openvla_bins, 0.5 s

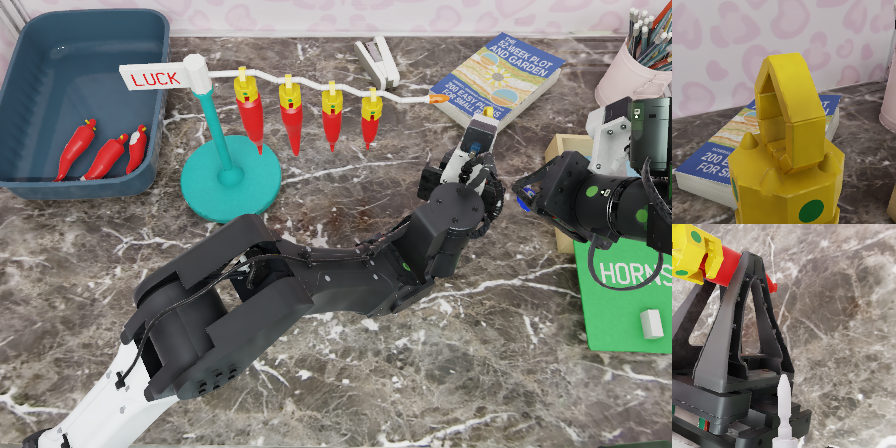R 230 -35 621, -34 -15 93, 81 46 37, 25. L 190 -103 713, 41 -78 47, 91 35 -22, 21. Camera 716, 0 -46 -89

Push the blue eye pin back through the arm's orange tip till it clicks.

128 128 128 127 128 128 0 126 111 140 139 125 119 0
